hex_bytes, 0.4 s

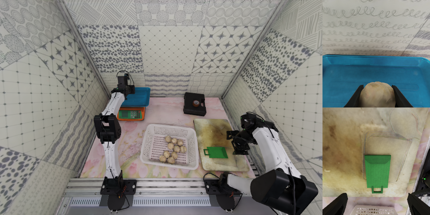R 431 654 236, 0 100 0, -1 0 -100, 89. L -250 595 691, -1 57 82, 100 0 2, 43. Camera 799, 0 77 63, 100 0 0

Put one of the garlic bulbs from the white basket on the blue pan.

80080080080080080008071376D9AF8077287F999C
